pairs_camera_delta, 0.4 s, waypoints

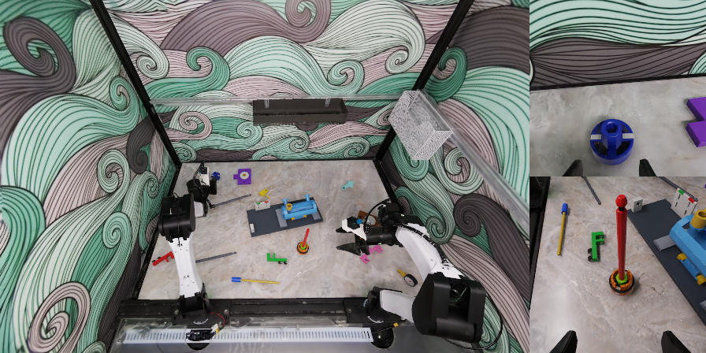R 270 226 771, -83 24 50, 17 -74 65, 60. L -274 9 1098, 12 -58 81, 99 7 -10, 41. Camera 905, -2 -64 -77

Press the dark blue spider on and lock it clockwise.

R: position x=-3 y=-9 z=-4 rotation rx=+2.6 ry=-2.8 rz=+2.2 grip=+1 | L: position x=-2 y=-1 z=+1 rotation rx=+0.1 ry=-0.9 rz=-0.5 grip=-1
